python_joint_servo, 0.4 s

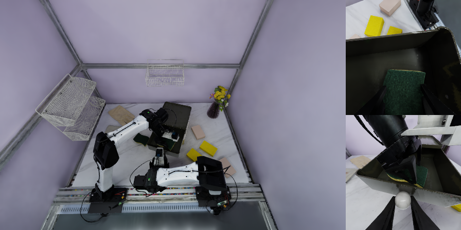R joints 87 103 72 -64 70 95, 172 -6 166, 93 -8 -35, -8 -100 1, 29. L joints -42 116 106 -71 33 71, 251 -48 163, -26 -49 -83, -89 46 1, 57. Camera -122 -59 891, 63 -2 -77, -2 -100 1
right.servo_j([1.519, 1.798, 1.248, -1.113, 1.224, 1.662])
right.gripper.move(0.029)
left.servo_j([-0.738, 2.018, 1.850, -1.236, 0.572, 1.244])
left.gripper.move(0.057)

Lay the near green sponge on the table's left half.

right.gripper.move(0.018)
left.servo_j([-0.706, 2.033, 2.057, -1.477, 0.598, 1.268])
left.gripper.move(0.017)
